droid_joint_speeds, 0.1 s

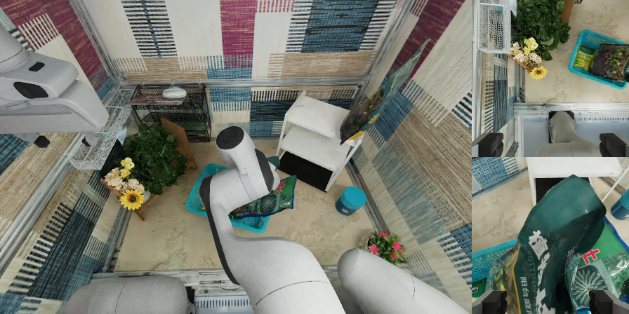R joints -37 -51 75 -136 32 118 101, 362 -12 302, 24 -27 -93, -65 -76 5, 66. L joints 2 -46 6 -114 5 69 54, 239 373 623, 0 0 -100, -1 -100 0, 78. Camera -32 55 889, 63 -1 -77, -3 -100 -2

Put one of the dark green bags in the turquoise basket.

[0.09, -0.03, -0.18, 0.13, -0.09, -0.23, 0.04, 0.14, 0.00, 0.00, 0.00, 0.00, 0.00, 0.00, 0.00, 0.00]
